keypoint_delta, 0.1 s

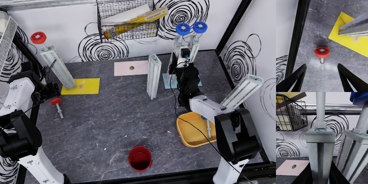R 176 614 555, -9 -3 100, 100 0 9, 30. L -457 763 410, -11 97 21, 89 0 45, 81. Camera 865, -1 87 50, 100 1 0

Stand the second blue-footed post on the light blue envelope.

R500520501518507501480508498 L499500500496500498505500501
